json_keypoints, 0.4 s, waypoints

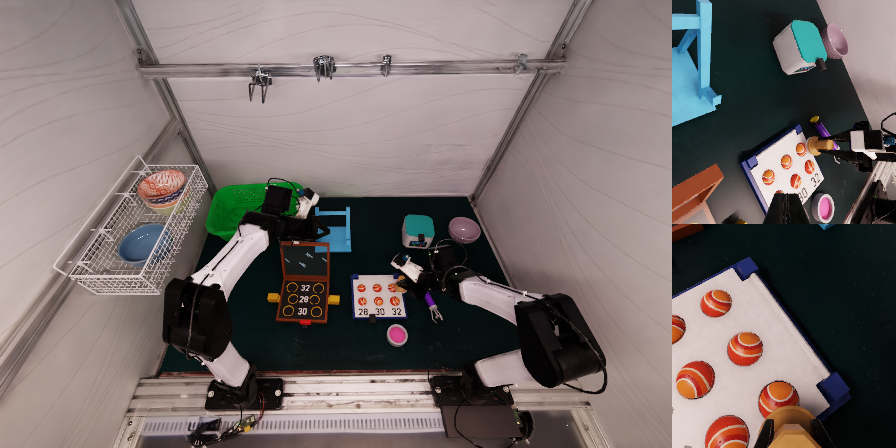R 302 -158 71, 41 53 -74, 82 -57 4, 21. L 381 86 242, 32 -75 -57, -43 -66 62, 0. Camera -129 57 874, 65 0 -76, -1 -100 -1
{"right": {"points": [252.7, -222.3, 160.1, 284.9, -146.5, 70.4, 318.9, -170.1, 72.2]}, "left": {"points": [341.8, 176.3, 310.7, 376.3, 79.3, 248.3, 384.8, 92.4, 235.9]}}

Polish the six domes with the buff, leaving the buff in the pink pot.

{"right": {"points": [249.0, -171.5, 200.6, 277.7, -93.5, 113.5, 295.7, -102.2, 113.9]}, "left": {"points": [341.6, 176.3, 310.7, 376.1, 79.2, 248.3, 384.7, 92.4, 235.8]}}
